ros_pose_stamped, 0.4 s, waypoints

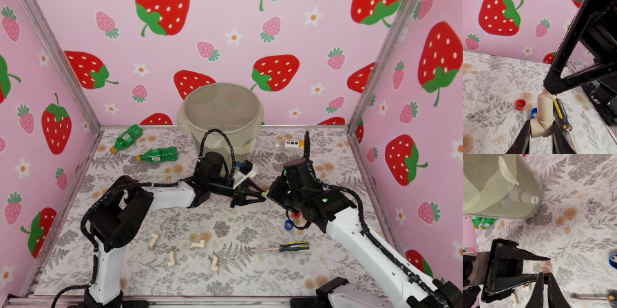R 281 -166 194, 62 31 -72, -26 -79 -56, 7. L 293 -132 149, -18 -96 -19, -96 14 23, 23. Camera -146 -43 875, 64 0 -76, -1 -100 -1
right_pose: {position: {x: 0.2813, y: -0.1660, z: 0.1939}, orientation: {x: -0.901, y: 0.220, z: -0.283, w: 0.243}}
right_gripper: {position: 0.0070}
left_pose: {position: {x: 0.2928, y: -0.1319, z: 0.1493}, orientation: {x: 0.557, y: -0.533, z: 0.346, w: 0.534}}
left_gripper: {position: 0.0226}

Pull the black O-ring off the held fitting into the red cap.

right_pose: {position: {x: 0.2807, y: -0.1642, z: 0.1943}, orientation: {x: -0.901, y: 0.216, z: -0.283, w: 0.247}}
right_gripper: {position: 0.0034}
left_pose: {position: {x: 0.2909, y: -0.1338, z: 0.1498}, orientation: {x: 0.555, y: -0.533, z: 0.346, w: 0.537}}
left_gripper: {position: 0.0126}
